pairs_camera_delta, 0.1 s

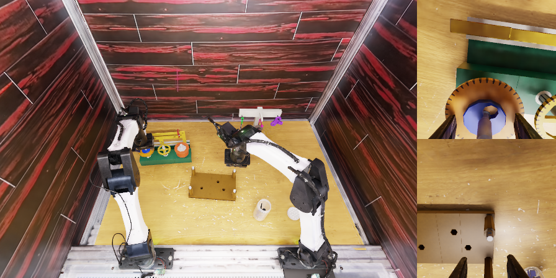R 116 113 865, 0 49 87, 100 6 -4, 40. L -310 50 966, -3 50 87, 98 -17 13, 55. Camera 885, -1 -63 -77

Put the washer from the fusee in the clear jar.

R: position x=+0 y=+1 z=+1 rotation rx=-0.2 ry=+0.2 rz=+0.0 grip=+1 | L: position x=-2 y=-3 z=+1 rotation rx=+1.4 ry=-0.1 rz=+0.2 grip=+1
